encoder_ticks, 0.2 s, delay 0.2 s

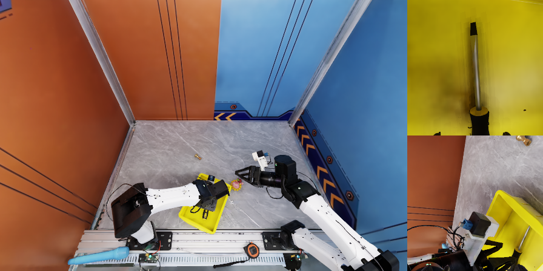R joints 21 52 38 -18 -42 48, 216 -98 217, 35 85 -39, 18 -47 -87, 62. L joints -64 90 56 -47 -10 -48, 155 51 51, 24 -5 -97, -28 -96 -2, 45. Camera -120 64 882, 64 0 -76, 0 -100 0
2287,2637,2479,1842,1567,2592,62,1318,3077,2690,1514,1931,1507,45

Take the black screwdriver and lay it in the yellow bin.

2287,2637,2479,1842,1567,2592,62,1307,3011,2890,1260,1934,1500,46
